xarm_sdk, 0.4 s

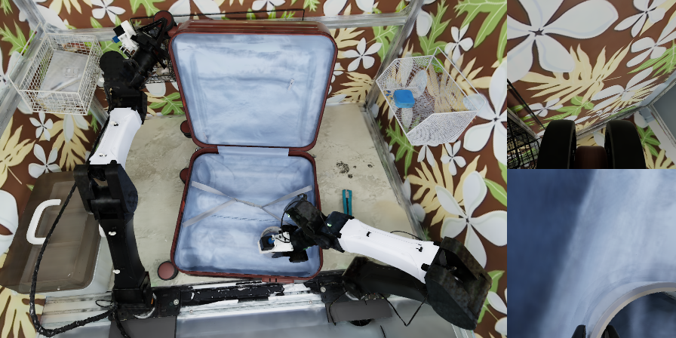R 103 -82 67, -8 62 -78, 99 14 0, 9. L 613 173 472, 71 -60 37, -42 6 90, 46. Camera -112 -14 888, 53 -3 -85, -7 -100 -2
right.set_servo_cartesian([103.1, -82.3, 66.5, 179.9, -38.8, 97.9])
right.set_gripper_position(88)
left.set_servo_cartesian([612.9, 173.3, 472.4, 67.7, -12.3, 54.8])
left.set_gripper_position(431)

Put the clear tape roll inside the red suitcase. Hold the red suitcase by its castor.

right.set_servo_cartesian([97.6, -86.6, 69.0, 181.4, -37.9, 97.5])
right.set_gripper_position(314)
left.set_servo_cartesian([610.7, 174.3, 476.3, 67.0, -13.2, 55.2])
left.set_gripper_position(25)
